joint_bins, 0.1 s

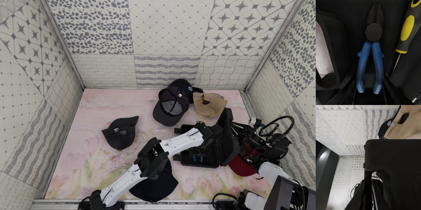R joints -26 68 20 50 -69 91, 307 -282 221, 74 68 1, 0 1 -100, 18. L joints -61 149 137 -72 0 -60, 252 -155 21, 4 -9 -99, -2 -100 9, 53. Camera -109 69 884, 63 -1 -78, 0 -100 1

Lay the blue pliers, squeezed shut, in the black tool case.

128 126 127 126 130 128 7 128 130 130 127 128 128 105
